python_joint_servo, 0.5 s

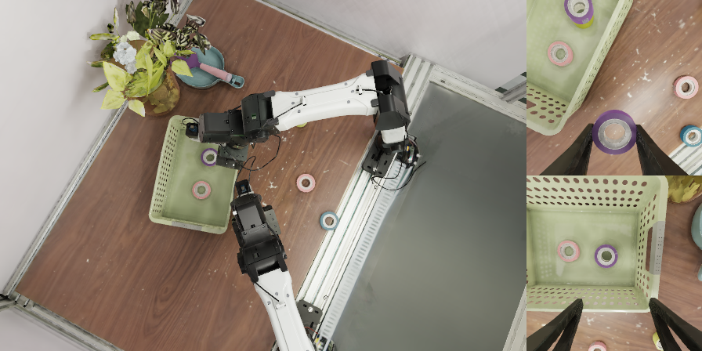R joints 33 114 100 -56 5 13, 395 -68 123, 33 11 -94, 33 -94 1, 85. L joints -44 88 63 -44 1 1, 250 66 107, 25 -26 -93, -70 -71 1, 54. Camera 213 79 942, 8 -14 -99, -89 -45 0
right.servo_j([0.571, 1.990, 1.737, -0.978, 0.093, 0.219])
right.gripper.move(0.085)
left.servo_j([-0.765, 1.533, 1.103, -0.772, 0.018, 0.011])
left.gripper.move(0.054)

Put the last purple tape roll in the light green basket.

right.servo_j([0.736, 1.512, 1.165, -1.004, 0.093, 0.347])
left.servo_j([-0.581, 1.851, 1.631, -1.055, 0.067, 0.197])
left.gripper.move(0.014)
